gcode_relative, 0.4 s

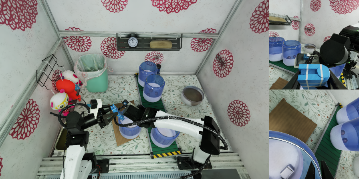R 278 34 185, 72 7 -69, 54 -67 50, 10. L 206 160 315, 40 -91 4, -91 -39 15, 44. Camera -113 80 888, 62 -4 -78, -4 -100 2

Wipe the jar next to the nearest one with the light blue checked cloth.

T1 G91 G1 X0.0 Y0.0 Z0.0 A0.0 B0.0 C0.0 S0.0
T2 G91 G1 X-0.2 Y-0.1 Z1.8 A-0.1 B-0.7 C0.3 S0.0
